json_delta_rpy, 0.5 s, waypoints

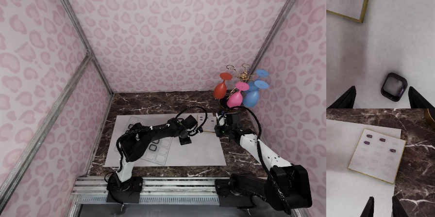R 315 -255 108, 57 12 -81, 21 -98 0, 27. L 286 -54 52, 27 -23 -94, -95 -20 -22, 75. Camera -117 36 887, 60 6 -79, 4 -100 -5

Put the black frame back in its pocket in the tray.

{"right": {"position": {"x": 0.1, "y": 0.0, "z": -0.1}, "rotation": {"roll": 0.0, "pitch": 0.1, "yaw": 0.0}, "grip": 0.32}, "left": {"position": {"x": -13.1, "y": 9.4, "z": -9.5}, "rotation": {"roll": 12.6, "pitch": 13.7, "yaw": -17.7}}}
